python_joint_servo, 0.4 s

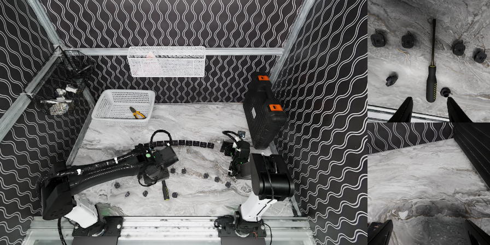R joints -3 96 23 47 0 9, 394 -324 60, 89 -4 -45, -11 -98 -14, 93. L joints -60 92 70 -60 -9 -76, 181 52 115, 20 -3 -98, 30 -95 9, 45. Camera -125 -62 879, 63 0 -78, 0 -100 0
right.servo_j([-0.047, 1.682, 0.409, 0.823, -0.006, 0.151])
right.gripper.move(0.093)
left.servo_j([-1.054, 1.601, 1.220, -1.050, -0.159, -1.335])
left.gripper.move(0.045)

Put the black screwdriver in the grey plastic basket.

left.servo_j([-1.175, 1.693, 1.266, -1.089, -0.177, -1.438])
left.gripper.move(0.046)
